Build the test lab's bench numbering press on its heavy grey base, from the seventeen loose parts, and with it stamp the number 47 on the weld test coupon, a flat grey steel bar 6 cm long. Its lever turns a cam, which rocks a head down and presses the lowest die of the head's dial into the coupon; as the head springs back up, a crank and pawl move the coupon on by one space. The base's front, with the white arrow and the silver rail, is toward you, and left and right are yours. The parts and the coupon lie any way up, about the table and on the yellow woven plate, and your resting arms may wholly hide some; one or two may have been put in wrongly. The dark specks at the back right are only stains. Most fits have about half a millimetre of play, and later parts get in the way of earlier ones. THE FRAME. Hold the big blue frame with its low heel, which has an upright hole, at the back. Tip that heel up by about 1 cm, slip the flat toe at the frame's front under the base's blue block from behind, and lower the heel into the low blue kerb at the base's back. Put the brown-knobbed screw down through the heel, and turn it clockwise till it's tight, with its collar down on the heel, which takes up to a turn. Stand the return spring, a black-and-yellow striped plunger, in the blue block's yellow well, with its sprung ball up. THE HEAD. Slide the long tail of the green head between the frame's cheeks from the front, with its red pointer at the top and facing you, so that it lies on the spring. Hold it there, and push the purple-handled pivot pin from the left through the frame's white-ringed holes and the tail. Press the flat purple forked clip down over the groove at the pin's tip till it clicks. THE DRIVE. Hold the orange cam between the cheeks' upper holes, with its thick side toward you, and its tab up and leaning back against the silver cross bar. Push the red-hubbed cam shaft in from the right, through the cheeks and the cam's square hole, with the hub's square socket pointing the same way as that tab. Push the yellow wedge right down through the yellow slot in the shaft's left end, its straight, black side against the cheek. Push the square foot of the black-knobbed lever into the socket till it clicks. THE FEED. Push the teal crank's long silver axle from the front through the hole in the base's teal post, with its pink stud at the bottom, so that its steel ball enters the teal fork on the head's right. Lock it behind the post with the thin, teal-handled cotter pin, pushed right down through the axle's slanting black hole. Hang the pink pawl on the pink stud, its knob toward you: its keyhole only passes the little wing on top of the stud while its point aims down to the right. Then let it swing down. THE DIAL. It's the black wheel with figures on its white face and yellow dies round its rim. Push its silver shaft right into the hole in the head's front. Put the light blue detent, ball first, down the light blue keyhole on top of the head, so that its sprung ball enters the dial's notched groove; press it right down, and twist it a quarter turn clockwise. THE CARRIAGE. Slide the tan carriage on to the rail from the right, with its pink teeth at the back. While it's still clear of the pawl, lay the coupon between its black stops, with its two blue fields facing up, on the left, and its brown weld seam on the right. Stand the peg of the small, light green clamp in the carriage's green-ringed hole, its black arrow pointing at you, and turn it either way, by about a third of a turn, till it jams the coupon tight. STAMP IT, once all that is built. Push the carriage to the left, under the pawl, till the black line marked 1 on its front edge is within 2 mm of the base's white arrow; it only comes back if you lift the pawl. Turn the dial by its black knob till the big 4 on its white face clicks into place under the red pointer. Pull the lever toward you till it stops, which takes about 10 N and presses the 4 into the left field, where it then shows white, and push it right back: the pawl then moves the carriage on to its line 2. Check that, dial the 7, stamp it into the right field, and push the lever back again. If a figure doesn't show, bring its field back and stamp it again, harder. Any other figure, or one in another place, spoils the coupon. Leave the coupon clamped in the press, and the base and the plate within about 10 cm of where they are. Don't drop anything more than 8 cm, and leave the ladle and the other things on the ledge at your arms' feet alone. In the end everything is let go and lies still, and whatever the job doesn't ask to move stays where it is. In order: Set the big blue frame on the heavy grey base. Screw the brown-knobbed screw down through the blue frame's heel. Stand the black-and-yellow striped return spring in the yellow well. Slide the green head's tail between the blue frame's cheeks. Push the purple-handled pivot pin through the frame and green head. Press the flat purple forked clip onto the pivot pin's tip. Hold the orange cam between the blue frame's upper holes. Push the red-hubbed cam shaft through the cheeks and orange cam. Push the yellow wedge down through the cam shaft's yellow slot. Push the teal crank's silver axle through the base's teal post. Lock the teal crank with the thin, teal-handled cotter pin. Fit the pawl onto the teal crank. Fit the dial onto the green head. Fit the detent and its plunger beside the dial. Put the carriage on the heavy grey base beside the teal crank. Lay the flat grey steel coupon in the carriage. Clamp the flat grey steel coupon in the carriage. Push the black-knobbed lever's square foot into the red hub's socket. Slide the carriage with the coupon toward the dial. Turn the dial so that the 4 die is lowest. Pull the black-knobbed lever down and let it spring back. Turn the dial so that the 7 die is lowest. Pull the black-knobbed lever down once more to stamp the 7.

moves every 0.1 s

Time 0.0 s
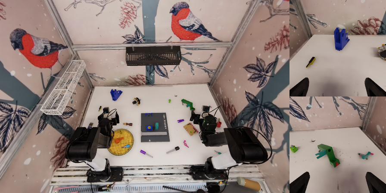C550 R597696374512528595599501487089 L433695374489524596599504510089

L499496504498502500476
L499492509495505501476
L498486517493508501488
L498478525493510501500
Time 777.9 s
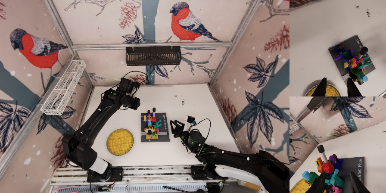C550 R542678347457513589579553531037 L485659365535583545588487455032

R485485504503483493500 L518503510495477507500
R486481503504483494500 L524507506495478507500
R485482502504482493500 L522510504494477508500
R488481504505483493500 L522509505495478508500
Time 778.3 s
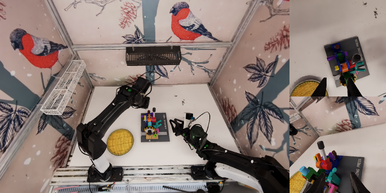C550 R542678349448519583580544540037 L498661365521589541596490473032

R488479504505482493500 L525513502495479508500
R489480503505481493500 L523517500495478509500
R489480502505481493500 L524518499495478509500
R490480502506479491500 L520522500496480508500
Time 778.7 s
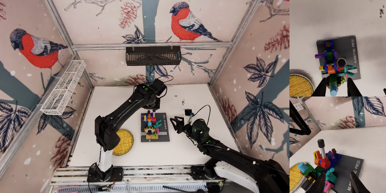C550 R542677352442524578579537548037 L509666364512592536599493486032

R490480503506476488500 L513525502497482508500
R492481504506474486500 L501517504499486507500
R492485503505473485500 L496507506502490506500
R494490499504472484500 L492500506504494504500
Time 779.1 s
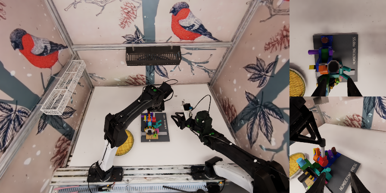C550 R543673356433532567574522564037 L514673363504595531600496498032

R495493497504471484500 L493497506504496504500
R497494496504471485500 L494497506504497504500
R498495495503472485500 L494497506504497504500
R500497493503473486500 L495498506504497503500
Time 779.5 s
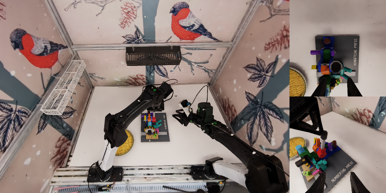C550 R545673358428543554563510577037 L513672364503594533600497500032

R502497492503473486500 L497500504503498503500
R515501491502478491500 L499501502
R524504490501483495500
R526505488500487499500
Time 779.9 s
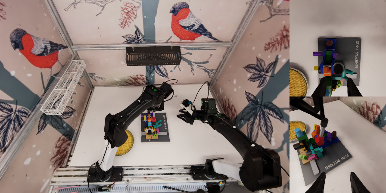C550 R553676358428554543551500586037 L512672365500593535600500502032

R519502487500489502500
R513497488500490504500
R509494489501492505500
R506493491501493506500
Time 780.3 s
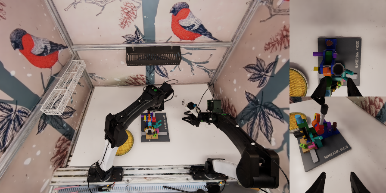C550 R561679356428557540548499588037 L512672365499594535600500502032

R504492493501493507500
R502492494500494507500
R501492494500495507500
R501491495500495507500
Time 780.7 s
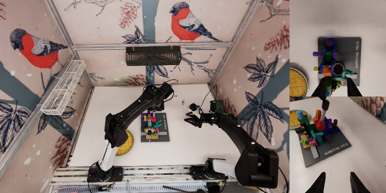C550 R564680354427557539546499589037 L512672365499594535600500502032

R501490496500495507500
R501491496500496507500
R498489497500496507500
R495488498500496508500
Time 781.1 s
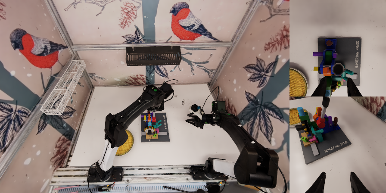C550 R566681353427557538546499589037 L512672365499594535600500502032

R494488499500496508500
R494487500500497508500
R494487500500497508500
R494487501500498508500
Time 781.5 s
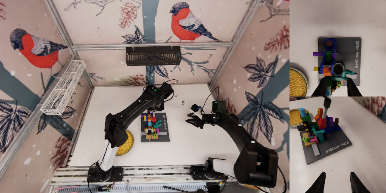C550 R566680353426556537545499590037 L512672365499594535600500502032

R495489500500498507500
R495492499500498505500
R497495499500499504500
R498497499
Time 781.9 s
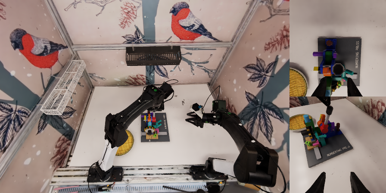C550 R564677353423552536543501590037 L512672365499594535600500502032

hold
hold
hold
hold
L500504502
